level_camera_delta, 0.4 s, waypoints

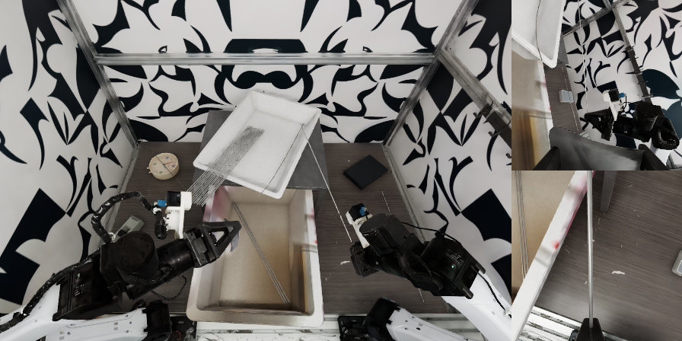R 260 653 254, -16 86 48, 94 -1 35, 2. L -47 495 231, 80 17 57, 38 -89 -26, 61. Camera 903, 1 79 61, 100 -1 0

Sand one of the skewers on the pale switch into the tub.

R453481477504492510498 L500500500500500500496
